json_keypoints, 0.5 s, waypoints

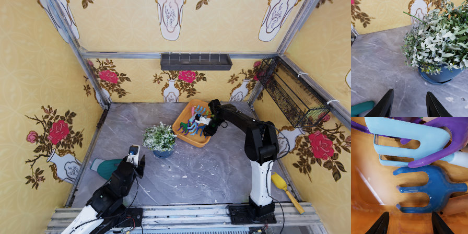R 438 -162 52, 11 21 -97, 86 -50 -1, 56. L 230 226 155, 90 -12 -42, -17 -98 -9, 42. Camera -60 56 796, 64 -2 -77, -2 -100 0
{"right": {"points": [424.4, -186.4, 168.5, 405.3, -142.3, 52.1, 471.1, -180.7, 51.7]}, "left": {"points": [122.4, 239.7, 205.4, 225.2, 195.6, 152.2, 235.6, 256.0, 157.7]}}

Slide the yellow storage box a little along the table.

{"right": {"points": [402.2, -216.0, 173.6, 384.3, -171.1, 57.4, 449.6, -209.4, 57.2]}, "left": {"points": [91.1, 190.5, 242.3, 189.2, 148.6, 179.4, 199.4, 208.1, 185.0]}}
